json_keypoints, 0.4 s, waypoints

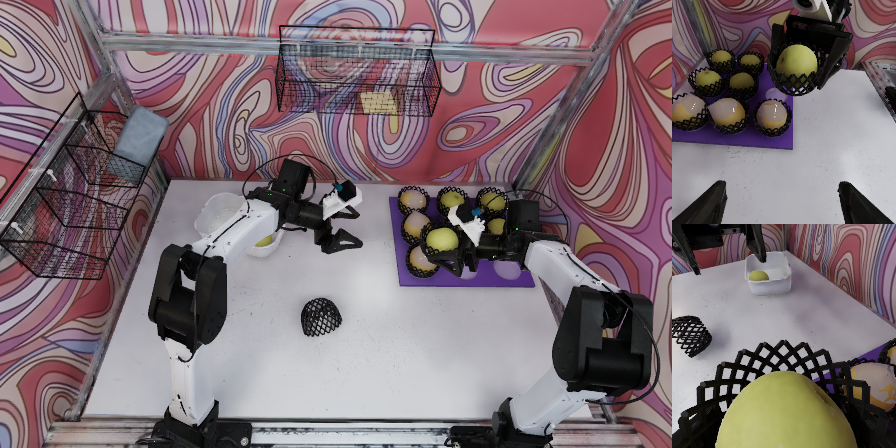R 386 -201 179, 36 83 -42, 91 -41 -5, 89. L 398 -3 213, 3 -90 -42, -100 -6 6, 79. Camera -121 54 886, 62 -2 -78, 1 -100 3
{"right": {"points": [343.3, -300.8, 229.5, 336.7, -178.4, 181.1, 435.6, -223.5, 176.0]}, "left": {"points": [394.3, 106.0, 263.7, 348.2, -5.5, 215.5, 447.4, 0.3, 210.0]}}

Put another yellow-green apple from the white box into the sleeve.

{"right": {"points": [330.5, -343.4, 221.4, 361.1, -225.3, 177.4, 437.4, -287.2, 174.3]}, "left": {"points": [385.8, 124.7, 280.4, 345.5, 12.3, 228.7, 445.3, 22.2, 226.8]}}
